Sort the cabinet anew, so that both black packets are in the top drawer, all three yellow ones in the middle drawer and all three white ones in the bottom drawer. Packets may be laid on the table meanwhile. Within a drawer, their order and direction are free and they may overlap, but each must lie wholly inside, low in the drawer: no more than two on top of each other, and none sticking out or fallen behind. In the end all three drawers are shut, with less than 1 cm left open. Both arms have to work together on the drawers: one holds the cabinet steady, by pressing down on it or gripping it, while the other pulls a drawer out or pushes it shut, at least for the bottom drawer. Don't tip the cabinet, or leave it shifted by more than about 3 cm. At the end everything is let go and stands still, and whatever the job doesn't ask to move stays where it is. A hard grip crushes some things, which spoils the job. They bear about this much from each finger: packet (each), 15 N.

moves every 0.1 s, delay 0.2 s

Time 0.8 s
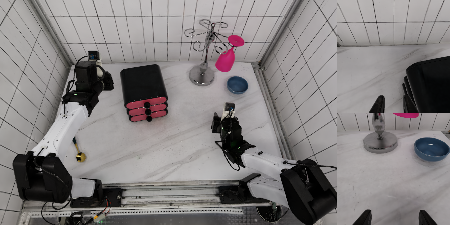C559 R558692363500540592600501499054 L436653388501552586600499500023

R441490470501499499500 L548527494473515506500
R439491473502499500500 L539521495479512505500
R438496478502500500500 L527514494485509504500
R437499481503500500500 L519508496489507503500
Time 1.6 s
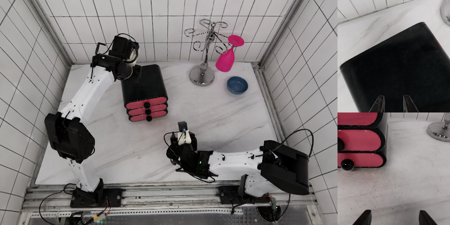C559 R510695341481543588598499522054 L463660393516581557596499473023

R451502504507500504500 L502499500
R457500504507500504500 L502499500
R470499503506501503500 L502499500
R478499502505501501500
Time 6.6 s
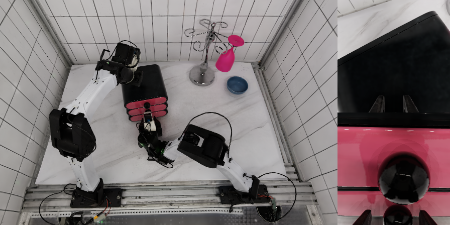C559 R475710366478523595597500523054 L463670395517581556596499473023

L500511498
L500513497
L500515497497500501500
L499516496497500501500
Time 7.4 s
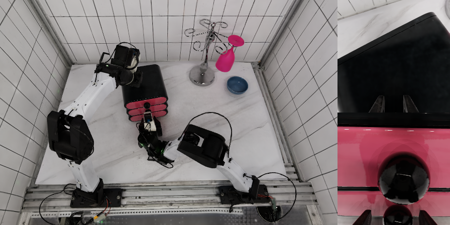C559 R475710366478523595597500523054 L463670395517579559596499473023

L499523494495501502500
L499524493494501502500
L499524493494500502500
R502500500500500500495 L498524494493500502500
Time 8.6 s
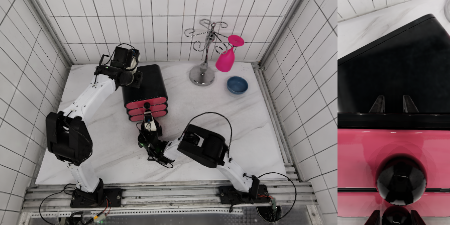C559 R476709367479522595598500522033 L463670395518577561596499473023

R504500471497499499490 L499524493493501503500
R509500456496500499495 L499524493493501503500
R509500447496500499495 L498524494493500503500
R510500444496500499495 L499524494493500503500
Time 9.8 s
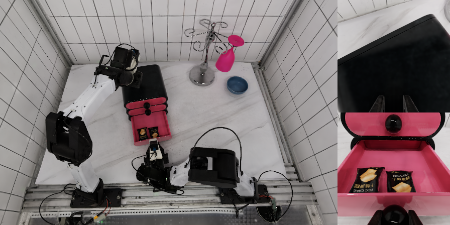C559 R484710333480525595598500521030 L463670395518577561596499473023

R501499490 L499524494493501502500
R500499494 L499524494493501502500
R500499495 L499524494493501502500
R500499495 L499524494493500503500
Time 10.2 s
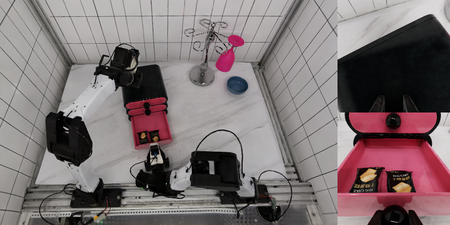C559 R485710330480525595598500521030 L463670395518577561596499473023

R500499495 L498524494493500503500
R500499496 L498524494493500503500
R499499497 L499524494493501502500
R499499498 L499524494493501502500
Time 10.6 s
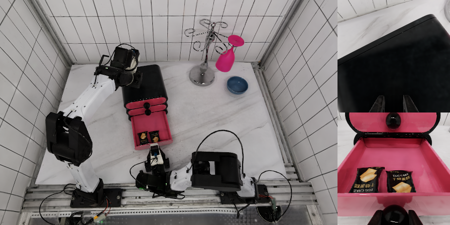C559 R485710329480526594598501521030 L463670395518577561596499473023

L499524494493501502500
L499524494493500503500
L498524494493500503500
L498524494493500503500
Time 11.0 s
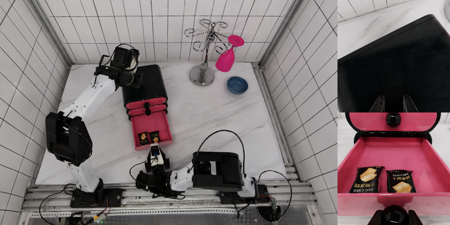C559 R485710328480527594598501521030 L463670395518577561596499473023

L499524494492501502500
L499524494493501502500
L499524494493501503500
R499499500500500499522 L498524494493500503500
R499499500500500499522 L498524494493500503500
R499498500500500500513 L499524494493500503500
R500496502 L499524494493501502500
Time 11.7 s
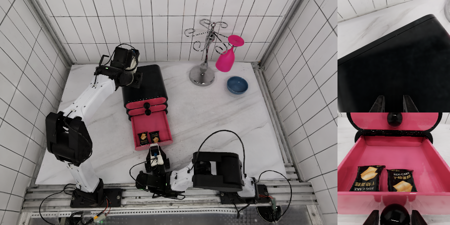C559 R485710328479528594597499522044 L463670395518577561596499473023

R500485501490502501500 L499524494492501502500
R501476498479502498500 L499524494493501502500
R502468503465502496500 L498524494493500503500
R508471507454502491500 L498524494493500503500
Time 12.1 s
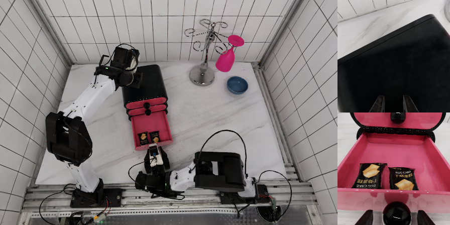C559 R484708327478533592597498524051 L463670395518577561596499473023

R519494517450501485500 L498524494493500503500
R524515517450498480500 L499524494493501503500
R525532512455495480500 L499524494492501502500
R520536508460493482500 L499524494492501502500
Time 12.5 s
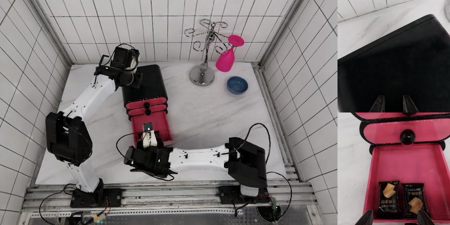C559 R479690333477563574597509522051 L463670395518577561596499473023

R514538503468493484500 L499524494493501503500
R511534500475493487500 L498524494493500503500
R509526496483495491500 L498524494493500503500
R507520495489497493500 L499524494493500503500
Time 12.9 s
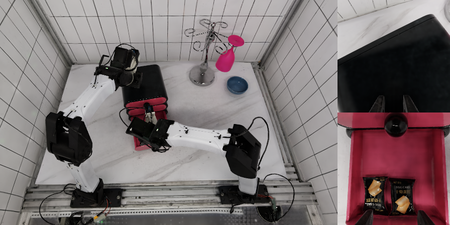C559 R483695340486588545597504524051 L463670395518577561596499473023

R505516497494499495500 L499524494493501502500
R503515501496500496500 L499524494492501502500
R503515502497501496500 L499524494492501502500
R503514503498501496500 L499524494493500503500
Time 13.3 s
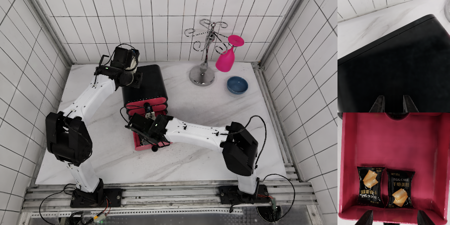C559 R484696338487591539596503527051 L463670395518577561596499473023

R503512503498502497500 L498524494493500503500
R503507503 L498524494493500503500
R501501502 L499524494492501503500
R500499502 L499524494493501502500
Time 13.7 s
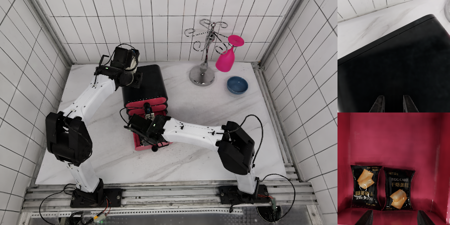C559 R485700338490593537596500527051 L463670395518577561596499473023

L499524494493501502500
L499524494493501503500
L498524494493500503500
R500503501 L498524494493500503500
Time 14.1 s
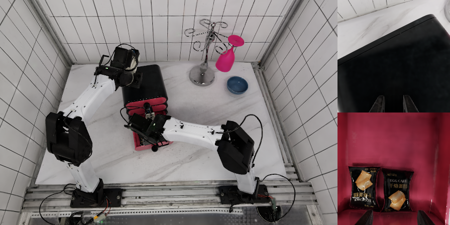C559 R485700339490593536596500526051 L463670395518577561596499473023

R500506502 L499524494493500503500
R500507502 L499524494492501502500
R500509503 L499524494492501502500
R500512503 L499524494492501503500
R501512502 L498524494493500503500
R501513502 L498524494493500503500
R502514501500501499500 L499524494493500503500
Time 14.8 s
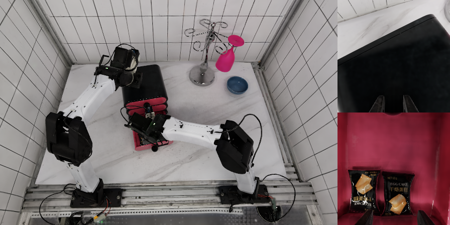C559 R484701340490592537597501526051 L463670395518577561596499473023

R503514501 L499524494492501503500
R503515501 L499524494492501502500
R504515502 L499524494492501502500
R503514502 L499524494493501503500
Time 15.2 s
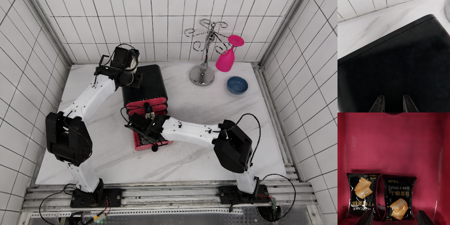C559 R484703340490592537597501525051 L463670395518577561596499473023

R504515502 L498524494493500503500
R503515502 L498524494493500503500
R503514501 L499524494493500503500
R503515501 L499524494492501503500
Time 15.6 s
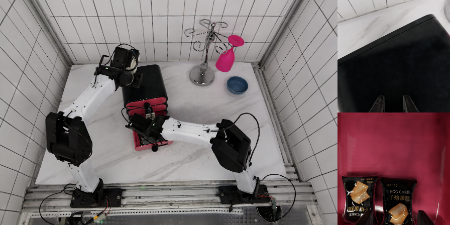C559 R484705341490592537597501524051 L463670395518577561596499473023

R503515500 L499524494492501502500
R504514500 L499524494492501502500
R503515500 L499524494493500503500
R503515500 L498524494493500503500
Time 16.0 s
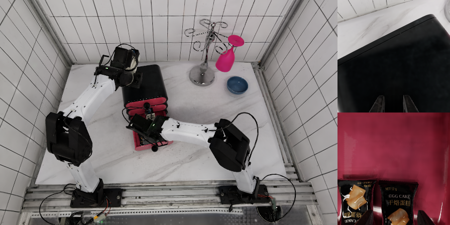C559 R484708342490592537597501524051 L463670395518577561596499473023

R503515500 L498524494493500503500
R504515500 L499524494492501502500
R503515500 L499524494492501502500
R503514499 L499524494492501503500
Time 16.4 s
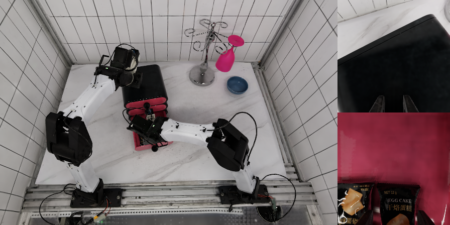C559 R484710342490592537597501523051 L463670395518577561596499473023

R503512499 L498524494493500503500
R504510498 L498524494493500503500
R503508498 L499524494493500503500
R504508498 L499524494492501503500
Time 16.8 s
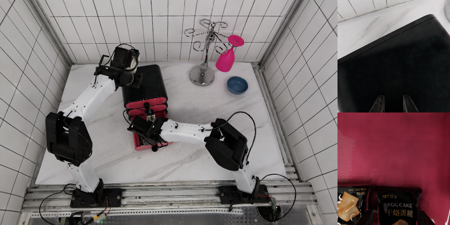C559 R484711343490592537597501523051 L463670395518577561596499473023

R504508498 L499524494492501502500
R504508498 L499524494492501502500
R503506498 L499524494493501503500
R502504499 L498524494493500503500
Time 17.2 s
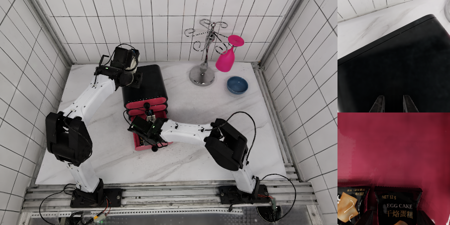C559 R484713342490592537597501524051 L463670395518577561596499473023

R501502499 L498524494493500503500
R501502499 L499524494493500503500
R501501499 L499524494492501503500
R502501499 L499524494492501502500
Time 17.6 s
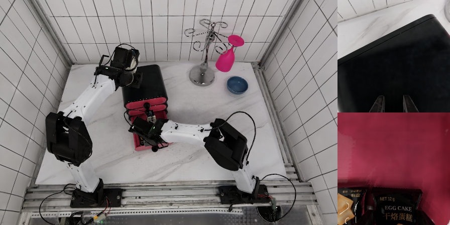C559 R484713342490592537597501524051 L463670395518577561596499473023

L499524494492501502500
L499524494493501503500
L498524494493500503500
R501500499499501500495 L498524494493500503500
R501501500499501500495 L499524494492500503500
R501500499499501500495 L499524494492501503500
R501500500500501500495 L499524494492501502500
R500500500500501500495 L499524494492501502500
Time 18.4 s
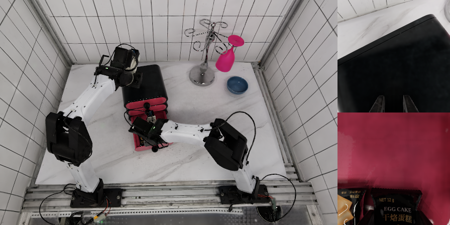C559 R484713342490592537597500524046 L463670395518577561596499473023

R500500500500501500495 L499524494493501503500
L498524494493500503500
L498524494493500503500
L499524494493500503500
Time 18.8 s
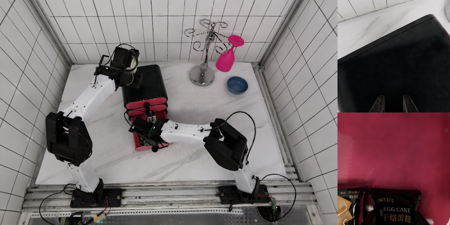C559 R485713342490592537597500524041 L463670395518577561596499473023

L499524494492501503500
L499524494492501502500
L499524494492501502500
L499524494493501503500
L498524494493500503500
L498524494493500503500
L499524494493500503500
L499524494492501503500
L499524494492501502500
R499484500 L499524494492501502500
R499468500502500501500 L499524494493500503500
R507447502504500501500 L498524494493500503500
R515431504505500502500 L498524494493500503500
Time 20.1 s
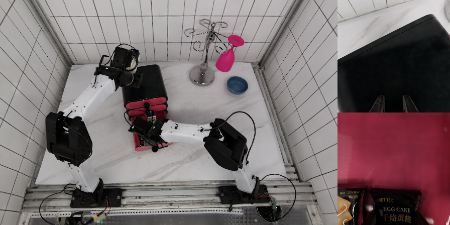C559 R485713342491593537597500523041 L463670395518577561596499473023

R539437509505501503500 L499524494492501502500
R559451512503500503500 L499524494492501502500
R576473515500500501500 L499524494492501503500
R578490515498499500500 L498524494493500503500
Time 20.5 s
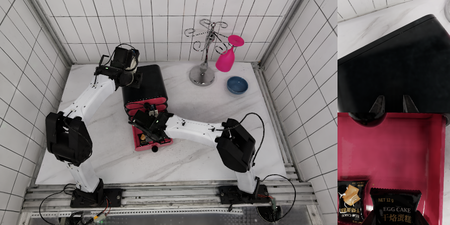C559 R493698345491591540598500522041 L463670395518577561596499473023

R563506514500497501500 L498524494493500503500
R549516514503495504500 L499524494493500503500
R527525513505494506500 L499524494492501503500
R511529513506494507500 L499524494492501502500
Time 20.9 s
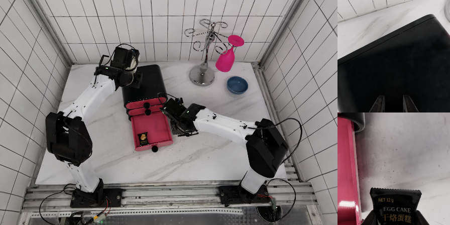C559 R518700350498593536598496517041 L463670395518577561596499473023

R496525511506494508500 L499524494492501502500
R490521509505495508500 L499524494493501503500
R489516507503496506500 L498524494493500503500
R492512505502498505500 L498524494493500503500
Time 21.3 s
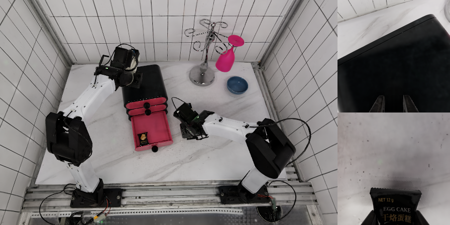C559 R526713351496593535598496520041 L463670395518577561596499473023

R493504505503498505500 L499524494493500503500
R495500504503498505500 L499524494492501503500
R496498503502499504500 L499524494492501502500
R496497503502499504500 L499524494492501502500
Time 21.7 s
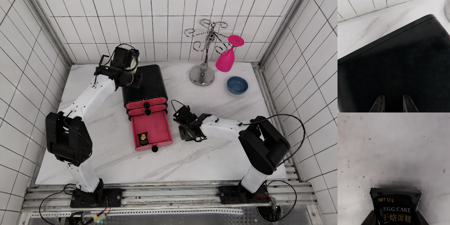C559 R525717351495593535598498521041 L463670395518577561596499473023

R497497502502499503500 L499524494493500503500
R497497502502499503500 L498524494493500503500
R497497502502499503500 L498524494493500503500
R498496501 L499524494492501503500
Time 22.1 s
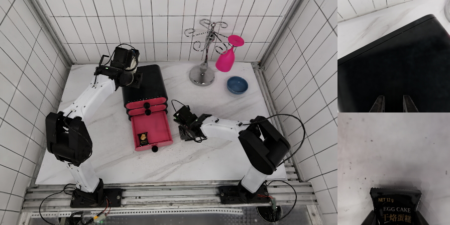C559 R524717352493593536598499521041 L463670395518577561596499473023

R498495502 L499524494492501502500
R499495501 L499524494492501502500
R499495501 L499524494493501503500
R499495501 L498524494493500503500
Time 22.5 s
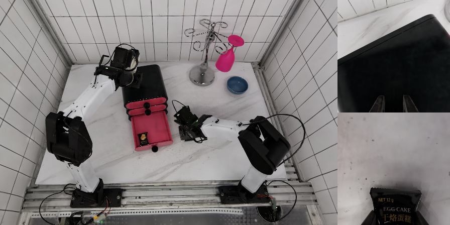C559 R524717352492593536598500522041 L463670395518577561596499473023

R500498500 L498524494493500503500
L499524494492500503500
L499524494492501503500
L499524494492501502500
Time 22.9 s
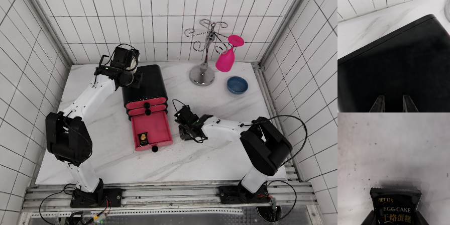C559 R523716352491592537598501522041 L463670395518577561596499473023

R500500500499500499512 L499524494492501502500
R500500500499500499512 L499524494493501503500
R500500500499500499507 L498524494493500503500
L498524494493500503500
R499482500 L499524494493500503500
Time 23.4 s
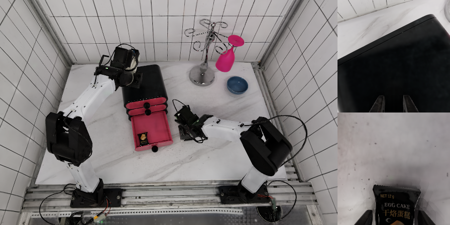C559 R524716352491592537598501522052 L463670395518577561596499473023

R496465500 L499524494492501503500
R482445498 L499524494492501502500
R469435493501500501500 L499524494492501502500
R450456482499499501500 L499524494493501503500
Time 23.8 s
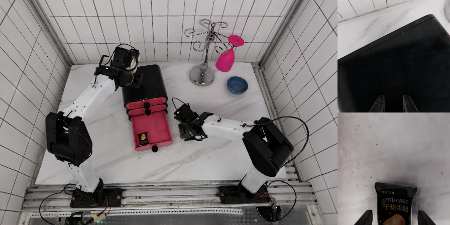C559 R522708353491592537598501522052 L463670395518577561596499473023

R439483472497500500500 L498524494493500503500
R437507469495501499500 L498524494493500503500
R436520471495503498500 L499524494492500503500
R443517477496504499500 L499524494492501503500
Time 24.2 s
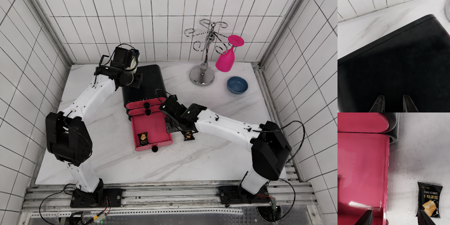C559 R500694347483591538596507528052 L463670395518577561596499473023

R446510483499504501500 L499524494492501502500
R456506487500504501500 L499524494492501502500
R464507489500504500500 L499524494493501503500
R475509491500503499500 L498524494493500503500
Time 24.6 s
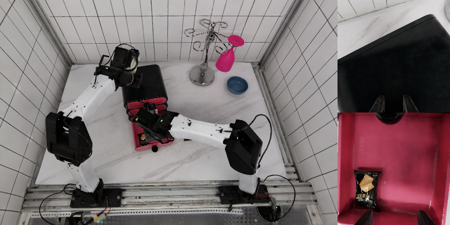C559 R481697339480592534596510528052 L463670395518577561596499473023

R483510493500503498500 L498524494493500503500
R492510496500503497500 L499524494493500503500
R496509498500502497500 L499524494492501503500
R499509499501502497500 L499524494492501502500
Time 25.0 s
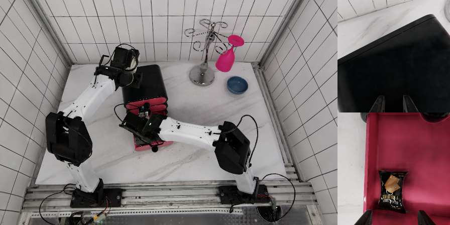C559 R475697337479592534596512527052 L463670395518577561596499473023

R499509499501501497500 L499524494492501502500
R499509499501501497500 L499524494493501503500
R499509498 L498524494493500503500
R499507498 L498524494493500503500
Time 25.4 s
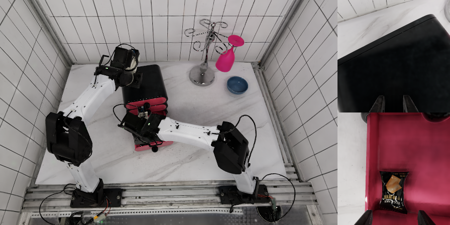C559 R474697337480592534596511526052 L463670395518577561596499473023

R499504499 L499524494492500503500
L499524494492501503500
L499524494492501502500
L499524494492501502500
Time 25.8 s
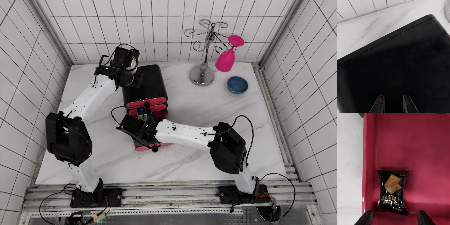C559 R474699336483592535596509525052 L463670395518577561596499473023

L499524494493501503500
L498524494493500503500
R500503501 L498524494493500503500
R499506502 L499524494492500503500
R499507502 L499524494492501503500
R499509503 L499524494492501502500
R499510504500501500500 L499524494492501502500
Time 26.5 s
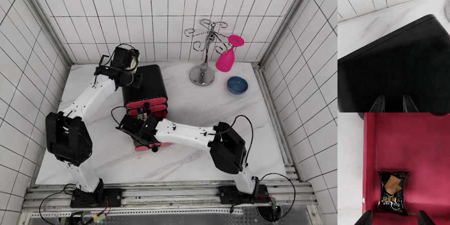C559 R474700337483592535596508525052 L463670395518577561596499473023

R499509504 L499524494493501503500
R500511505 L498524494493500503500
R500511505500501499500 L498524494493500503500
R500510505 L499524494493500503500
